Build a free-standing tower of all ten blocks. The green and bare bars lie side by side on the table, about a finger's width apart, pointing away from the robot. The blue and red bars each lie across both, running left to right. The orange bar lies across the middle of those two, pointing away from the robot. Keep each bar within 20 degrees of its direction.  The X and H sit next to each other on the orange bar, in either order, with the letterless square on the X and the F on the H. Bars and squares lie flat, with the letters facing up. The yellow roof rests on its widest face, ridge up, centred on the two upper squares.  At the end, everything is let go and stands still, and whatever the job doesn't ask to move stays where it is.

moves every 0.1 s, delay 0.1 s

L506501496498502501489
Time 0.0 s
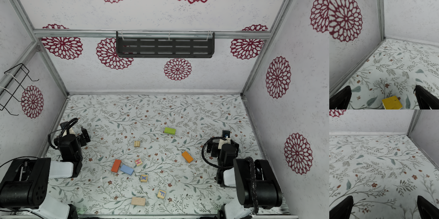C550 R572709375516536592599495485093 L386698380455527585589506545094

L511502491496505502489
L520502483493509505483
L528498479492513507488
L535497476490517509483
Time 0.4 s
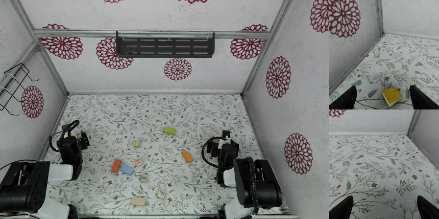C550 R572709375516536592599495485093 L389700376458531585591509541075

L537501473487519510489
L525505480489514508494
L525509479487515509488
L527512477484516510488
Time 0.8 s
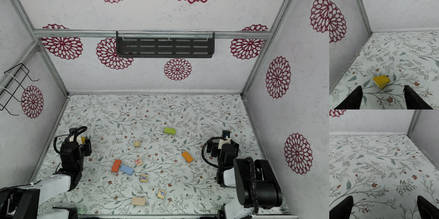C550 R572709375516536592599495485093 L399698369470535589595518525058

L534511472483520511494
L534509471483521512500
L532513470481521512500
L531516469480521513500
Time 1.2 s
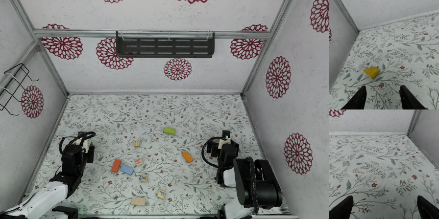C550 R572709375516536592599495485093 L409699362483543589596528504050

L531513470480521513500
L531506472482521512500
L531501475484520512500
L530499475485520511500
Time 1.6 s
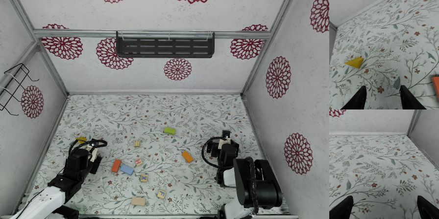C550 R572709375516536592599495485093 L419704353496559581590537477050

L528500474485520512500
L526499474485519511500
L527498474485520511500
L527498474485520511500
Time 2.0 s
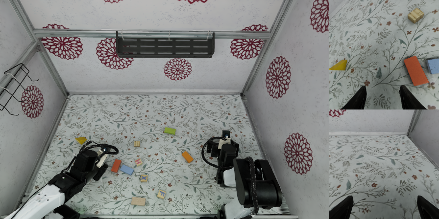C550 R572709375516536592599495485093 L429705345506571570578540453050

L527500473485520511500
L526501472485519511500
L526500472485519511500
L527499473485519511500
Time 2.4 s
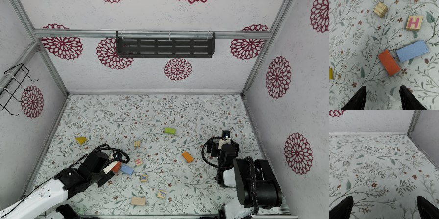C550 R572709375516536592599495485093 L439707337512582556562538431050

L527499473485519511500
L527499472485520510500
L527499471485520510500
L527499470485520510500
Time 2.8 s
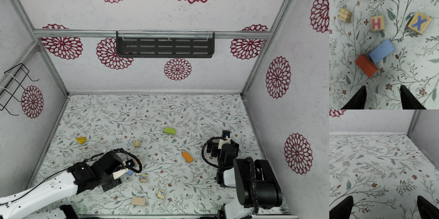C550 R572709375516536592599495485093 L448708329513591540542532415050

L528499469485520510500
L528500468485520510500
L529501467485520511500
L527501468485519510500
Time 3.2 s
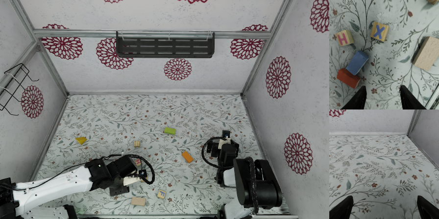C550 R572709375516536592599495485093 L459709321511596524520522404050

L518500476488514508500
L513500479490511507500
L511500481491510507500
L512501481492510506500
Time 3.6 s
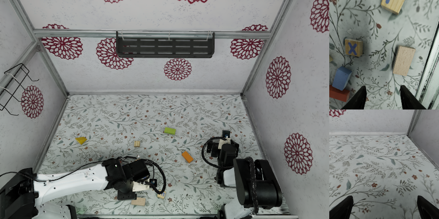C550 R572709375516536592599495485093 L467711314507599512505511401050

L509500485493508505500
L505500487495507505500
L504500489495506505500
L504501490496506504500
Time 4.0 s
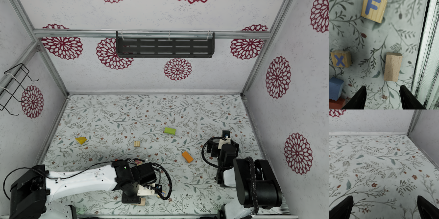C550 R572709375516536592599495485093 L471713310504600506497506400050

L503501491496506504500
L502499493497505504500
L502500494497504503500
L501502495497503503500
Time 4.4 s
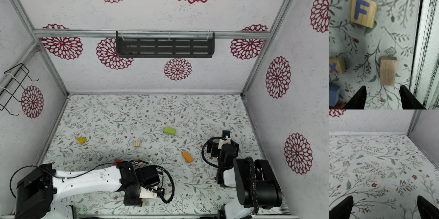C550 R572709375516536592599495485093 L472714309502600504494504400050

L500501495498503503500
L500500496498503502500
L500498496499502502500
L500497497
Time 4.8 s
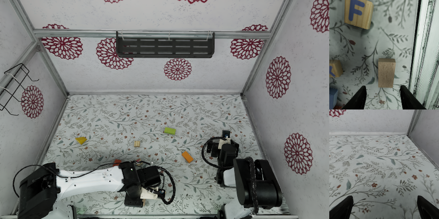C550 R572709375516536592599495485093 L473715308501600502492502400050

L499498497
L499498498
L499497498
L498498498
L498498498
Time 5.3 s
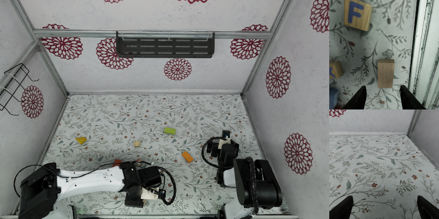C550 R572709375516536592599495485093 L473715308501600502492502400050

L497500499
hold
hold
hold
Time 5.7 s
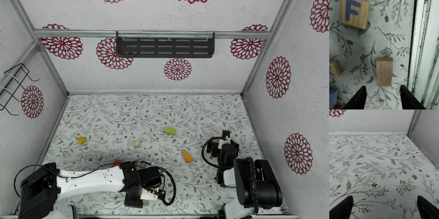C550 R572709375516536592599495485093 L472715307499600502491501400050

hold
L500509500
L500517500500501499500
L500523500
L498527499
L498524499
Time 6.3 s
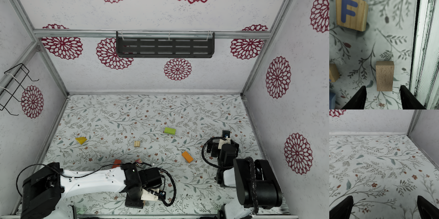C550 R572709375516536592599495485093 L473718307499600501490501400050

L499520499
L500515500
L499513499
L498510499
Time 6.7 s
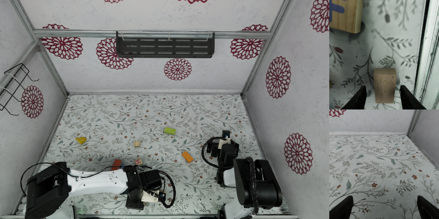C550 R572709375516536592599495485093 L473723307500600502490502401050

L496508498
L496507498
L495507498
L495507498
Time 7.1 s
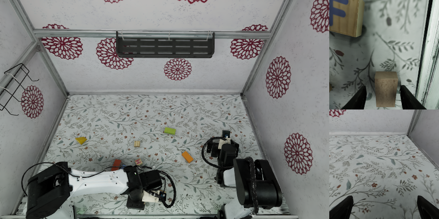C550 R572709375516536592599495485093 L474723308501600502490502401050

L495507498
L495505498
L498503499
L500501500500500500471
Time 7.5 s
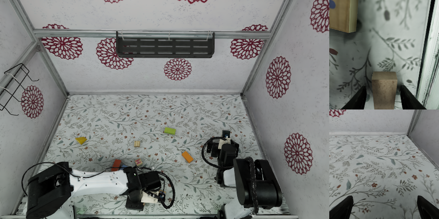C550 R572709375516536592599495485093 L472725307500600502490502401050

L500500500500500500471
L500500500500500500485
L500500500500500500493
L500500500500500500493
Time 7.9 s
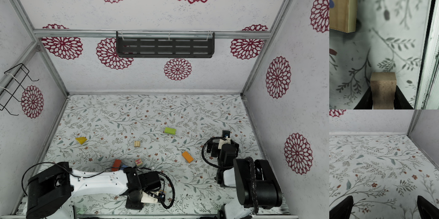C550 R572709375516536592599495485093 L472725307500600502490502401028

L500500500500500500493
L500490500
L500480500
L500471500500496500490
L503462501501493499490
L508461506501485498504
L509465510501478498500
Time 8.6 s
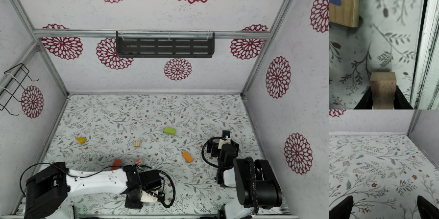C550 R572709375516536592599495485093 L472720307498600501492501400028

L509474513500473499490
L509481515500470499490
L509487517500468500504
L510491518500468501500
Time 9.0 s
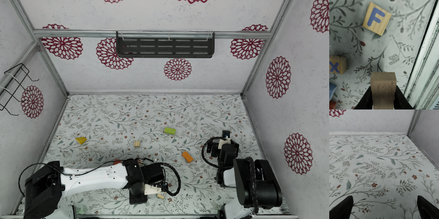C550 R572709375516536592599495485093 L476714310500600501514501401024

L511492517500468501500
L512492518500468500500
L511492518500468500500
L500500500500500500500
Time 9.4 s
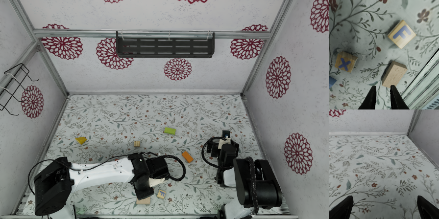C550 R572709375516536592599495485093 L479713314499600500541501409021

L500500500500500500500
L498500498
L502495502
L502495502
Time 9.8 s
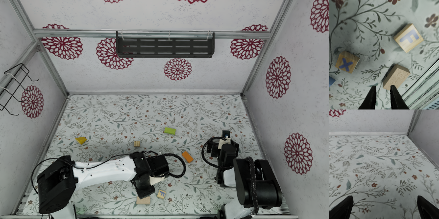C550 R572709375516536592599495485093 L479715315498600500544501410021

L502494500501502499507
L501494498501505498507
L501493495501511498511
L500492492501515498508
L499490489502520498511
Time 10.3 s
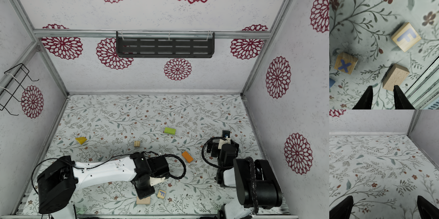C550 R572709375516536592599495485093 L479715314497600499539500408033

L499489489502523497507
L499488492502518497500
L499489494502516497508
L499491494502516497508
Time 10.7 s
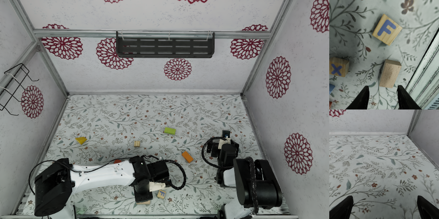C550 R572709375516536592599495485093 L479714311498600500521500402043

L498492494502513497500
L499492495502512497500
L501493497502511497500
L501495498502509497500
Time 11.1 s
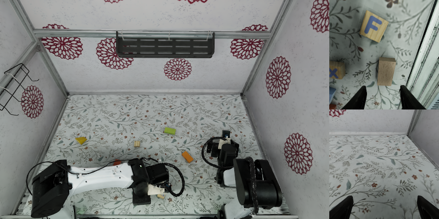C550 R572709375516536592599495485093 L478715309498600500508500400049

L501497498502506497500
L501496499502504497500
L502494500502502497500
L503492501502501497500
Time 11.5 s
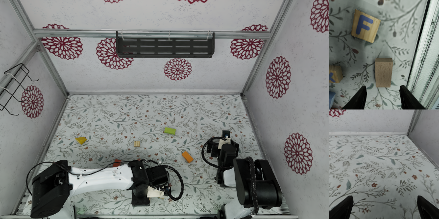C550 R572709375516536592599495485093 L478716308498600500502500400049

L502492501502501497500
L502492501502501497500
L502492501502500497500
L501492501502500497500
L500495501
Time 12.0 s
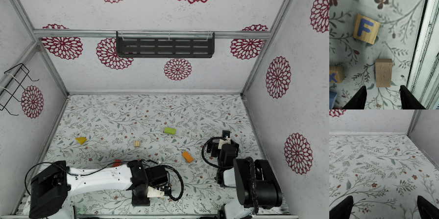C550 R572709375516536592599495485093 L478715308500600501501501400049

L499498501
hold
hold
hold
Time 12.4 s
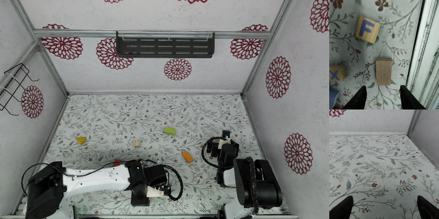C550 R572709375516536592599495485093 L478714308501600502501502400049

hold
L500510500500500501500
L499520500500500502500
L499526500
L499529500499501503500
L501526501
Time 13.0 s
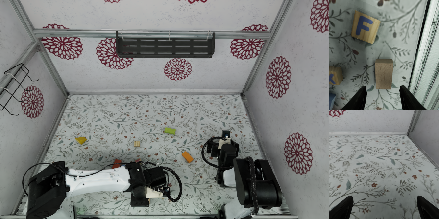C550 R572709375516536592599495485093 L477718308501600502501502400049

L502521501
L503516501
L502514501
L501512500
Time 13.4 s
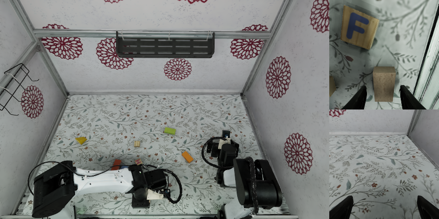C550 R572709375516536592599495485093 L478722308500600502501502400049

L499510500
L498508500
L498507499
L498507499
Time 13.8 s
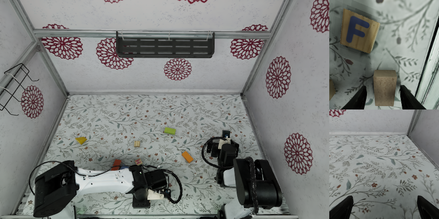C550 R572709375516536592599495485093 L478723308501600502501502400049

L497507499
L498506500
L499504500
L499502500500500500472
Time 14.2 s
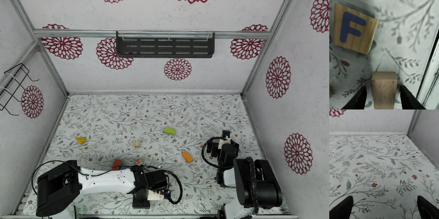C550 R572709375516536592599495485093 L478725308499600501500501400049

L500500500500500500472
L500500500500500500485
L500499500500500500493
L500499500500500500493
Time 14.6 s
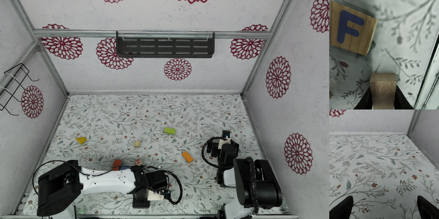C550 R572709375516536592599495485093 L478725308499600501500501400029

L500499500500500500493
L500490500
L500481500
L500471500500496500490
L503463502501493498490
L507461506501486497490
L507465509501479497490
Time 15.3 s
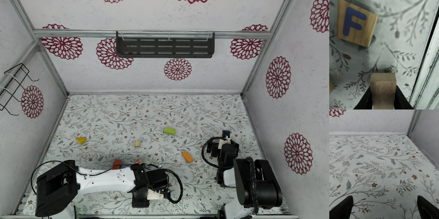C550 R572709375516536592599495485093 L477721308497600501502501400029

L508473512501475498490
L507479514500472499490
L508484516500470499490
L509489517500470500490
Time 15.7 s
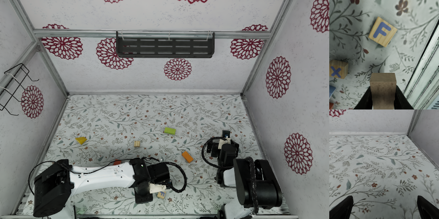C550 R572709375516536592599495485093 L480714311499600501522502402029

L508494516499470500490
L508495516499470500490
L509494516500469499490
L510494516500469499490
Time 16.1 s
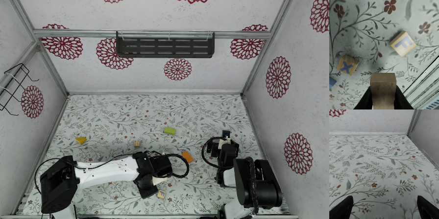C550 R572709375516536592599495485093 L482713316498600501547502412029

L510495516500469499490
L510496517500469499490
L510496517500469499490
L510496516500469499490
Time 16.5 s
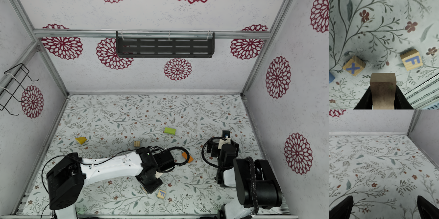C550 R572709375516536592599495485093 L485713320498600501569502427029

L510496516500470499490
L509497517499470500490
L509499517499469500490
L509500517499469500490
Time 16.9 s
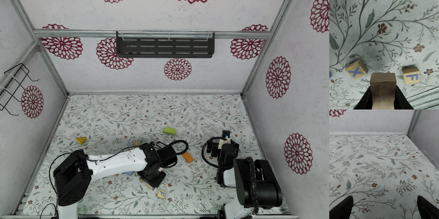C550 R572709375516536592599495485093 L488714325498600501585502448028

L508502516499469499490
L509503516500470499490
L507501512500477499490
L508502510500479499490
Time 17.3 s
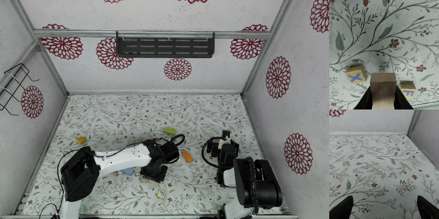C550 R572709375516536592599495485093 L489716329497600500596503472028

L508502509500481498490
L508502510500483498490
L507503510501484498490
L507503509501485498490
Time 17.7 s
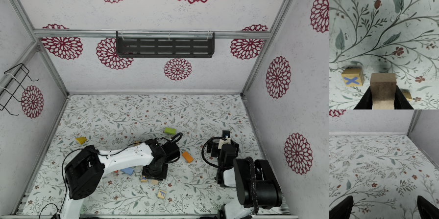C550 R572709375516536592599495485093 L490718330496600499599504486028

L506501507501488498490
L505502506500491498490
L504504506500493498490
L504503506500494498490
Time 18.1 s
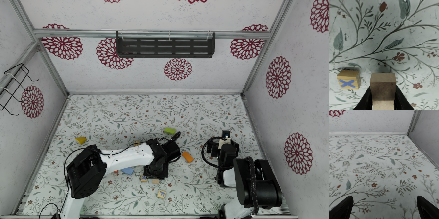C550 R572709375516536592599495485093 L491720331497600499600503494028

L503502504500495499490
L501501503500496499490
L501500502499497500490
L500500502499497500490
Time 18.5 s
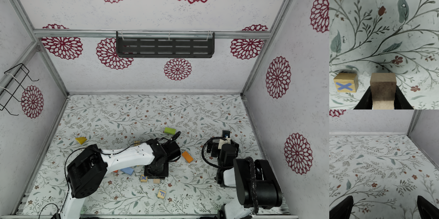C550 R572709375516536592599495485093 L492720332498600500600502496028

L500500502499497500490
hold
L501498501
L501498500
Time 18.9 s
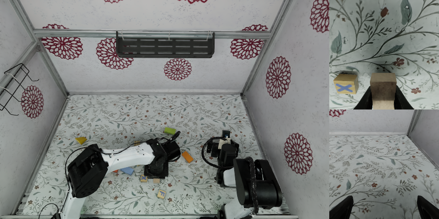C550 R572709375516536592599495485093 L492721332498600500600502498028

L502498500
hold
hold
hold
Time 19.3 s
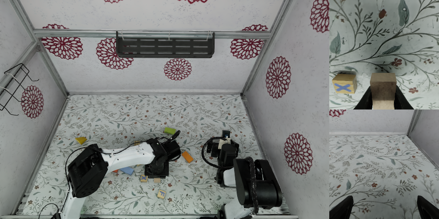C550 R572709375516536592599495485093 L492720333499600500600501499028

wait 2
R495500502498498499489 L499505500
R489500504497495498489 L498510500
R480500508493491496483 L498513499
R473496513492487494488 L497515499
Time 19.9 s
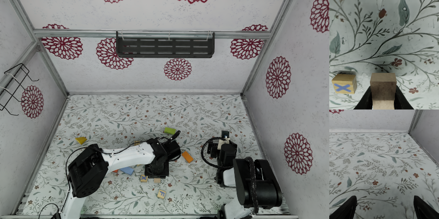C550 R570710375515539591599493487080 L492721333499600499600501499028

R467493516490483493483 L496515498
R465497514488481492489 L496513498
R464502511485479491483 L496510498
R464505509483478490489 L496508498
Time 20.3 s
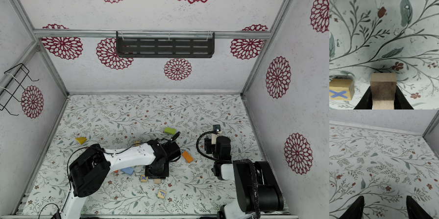C550 R561708380504545589599487503059 L492723333499600499600501499028

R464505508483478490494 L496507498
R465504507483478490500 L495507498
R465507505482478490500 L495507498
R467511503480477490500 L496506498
